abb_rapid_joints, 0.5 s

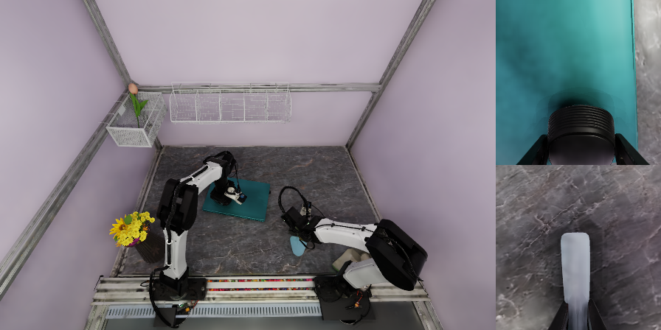R joints 44 83 33 -24 26 57, 234 -188 19, 47 -16 -87, -30 -95 1, 18. L joints -22 118 91 -61 -1 95, 366 158 54, 1 0 -100, -89 46 -1, 58. Camera -122 51 900, 63 -1 -78, -1 -100 0
T_ROB_R: MoveAbsJ [43.6,83.4,32.6,-24.0,26.4,56.7], vmax, fine, tool0;
T_ROB_R: g_MoveTo 17.9;
T_ROB_L: MoveAbsJ [-22.3,118.4,90.6,-61.1,-0.9,94.8], vmax, fine, tool0;
T_ROB_L: g_MoveTo 58.3;

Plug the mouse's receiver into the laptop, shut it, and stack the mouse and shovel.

T_ROB_R: MoveAbsJ [43.6,82.2,33.8,-26.7,26.2,56.7], vmax, fine, tool0;
T_ROB_R: g_MoveTo 0.0;
T_ROB_L: MoveAbsJ [-22.7,119.5,90.2,-60.8,-0.9,94.1], vmax, fine, tool0;
T_ROB_L: g_MoveTo 18.4;
